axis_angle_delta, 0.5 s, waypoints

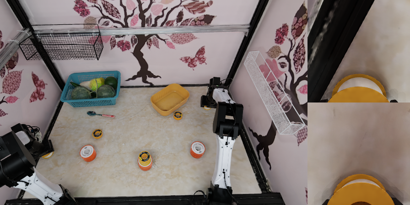R 554 -405 16, 36 -6 -93, -17 -99 0, 60. L 262 516 20, 21 12 -97, 47 -88 0, 59. Camera -131 -61 875, 64 0 -76, -2 -100 -2

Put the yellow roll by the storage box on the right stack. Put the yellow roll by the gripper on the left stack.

right position: -0.2 0.1 2.0; rotation: -0.14 -0.31 0.94 0.8; gripper: 4.9
left position: 0.0 -0.1 1.2; gripper: 4.9
